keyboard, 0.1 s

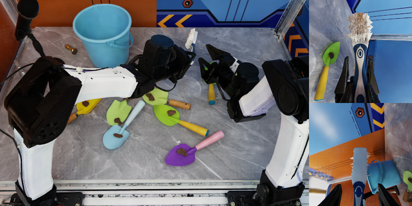R 175 575 572, -47 -3 88, -31 94 -14, 53. L 116 544 525, 70 33 63, 29 -94 17, 22. Camera 720, 0 84 55, 100 0 0

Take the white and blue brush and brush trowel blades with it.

L> r1 x22
